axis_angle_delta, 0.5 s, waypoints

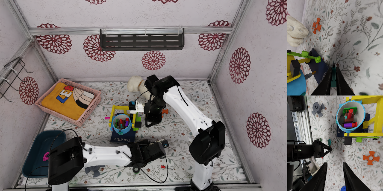R 273 -81 226, -10 32 -94, 99 -8 -14, 36. L 219 -77 80, 65 -17 -74, -74 -34 -58, 9. Camera -136 -55 900, 65 -1 -76, -2 -100 0

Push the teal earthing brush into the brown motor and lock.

right position: -0.3 0.0 -0.2; rotation: -0.55 0.81 0.23 1.0; gripper: 3.6
left position: 1.9 -2.4 3.8; rotation: 0.38 -0.78 -0.50 24.7; gripper: 0.0
